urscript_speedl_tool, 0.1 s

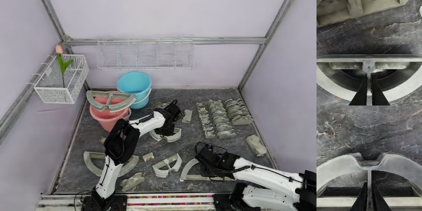R 248 835 267, 0 96 28, 100 0 -1, 12. L 41 830 478, 4 97 24, 98 0 -18, 10. Camera 864, 0 77 64, 100 0 0

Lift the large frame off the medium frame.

speedl(in_tool([0.000, 0.000, 0.000, 0.05, -0.01, -0.02]), a=5) # right
rq_move(160) # right
speedl(in_tool([0.042, 0.012, -0.039, -0.08, 0.18, -0.02]), a=5) # left
rq_move(255) # left
